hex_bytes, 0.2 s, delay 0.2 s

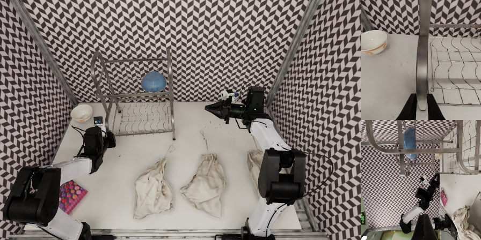R 109 602 554, -96 10 26, 10 99 -5, 0. L -347 771 553, -10 45 89, 99 -1 11, 13. Camera 889, 0 78 63, 100 1 0

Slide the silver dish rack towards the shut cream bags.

800800800800800800FFF7C880577B8518027D9FFF
